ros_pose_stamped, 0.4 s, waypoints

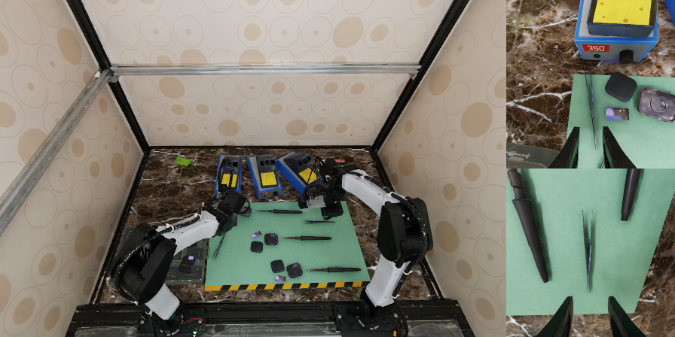R 333 -229 76, 0 -1 -100, 100 -1 0, 35. L 339 166 68, 59 16 -79, 8 -99 -14, 22. Camera -118 64 898, 63 -2 -77, -2 -100 1
right_pose: {position: {x: 0.3327, y: -0.2293, z: 0.0762}, orientation: {x: 0.709, y: 0.705, z: -0.001, w: 0.005}}
right_gripper: {position: 0.0345}
left_pose: {position: {x: 0.3395, y: 0.1664, z: 0.0682}, orientation: {x: -0.947, y: -0.017, z: -0.311, w: 0.078}}
left_gripper: {position: 0.0225}

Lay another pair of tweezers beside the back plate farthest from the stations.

right_pose: {position: {x: 0.3327, y: -0.2294, z: 0.0762}, orientation: {x: 0.709, y: 0.705, z: -0.002, w: 0.005}}
right_gripper: {position: 0.0354}
left_pose: {position: {x: 0.2646, y: 0.1644, z: 0.0725}, orientation: {x: -0.986, y: 0.158, z: -0.050, w: 0.023}}
left_gripper: {position: 0.0232}
